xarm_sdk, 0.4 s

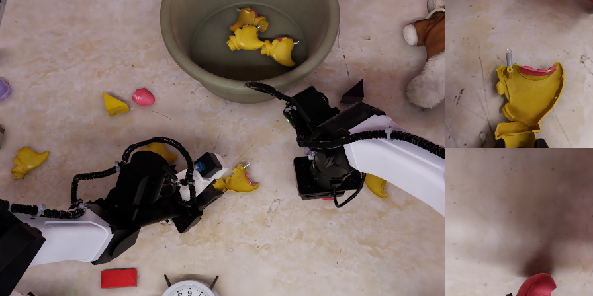R 258 -137 32, 0 0 -100, 12 -99 0, 6. L 258 54 30, 40 -68 -61, -86 -51 0, 22. Camera -7 -1 850, 39 4 -92, 2 -100 -4
right.set_servo_cartesian([258.1, -137.0, 32.3, -179.9, 0.2, 6.8])
right.set_gripper_position(50)
left.set_servo_cartesian([257.6, 54.1, 29.6, 179.6, -52.6, -58.9])
left.set_gripper_position(201)

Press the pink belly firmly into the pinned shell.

right.set_gripper_position(21)
left.set_servo_cartesian([249.1, 54.5, 27.3, 174.3, -51.5, -55.5])
left.set_gripper_position(151)
